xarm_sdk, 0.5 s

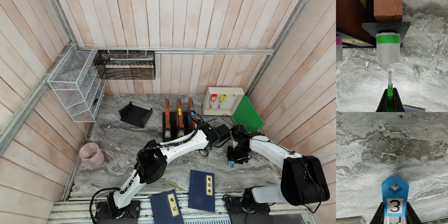R 208 -286 44, -1 0 -100, -35 -94 1, 29. L 271 -88 129, 41 5 -91, 1 -100 -5, 5. Camera -106 90 878, 62 -3 -78, -4 -100 1
right.set_servo_cartesian([208.2, -285.5, 43.9, 179.6, 0.4, -20.4])
right.set_gripper_position(266)
left.set_servo_cartesian([270.8, -87.8, 129.2, -176.7, -24.4, -1.0])
left.set_gripper_position(48)

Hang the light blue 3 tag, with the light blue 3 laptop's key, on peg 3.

right.set_servo_cartesian([209.7, -284.8, 53.4, 180.0, -0.4, -20.2])
right.set_gripper_position(1)
left.set_servo_cartesian([270.7, -87.7, 129.0, -176.7, -24.4, -1.1])
left.set_gripper_position(0)
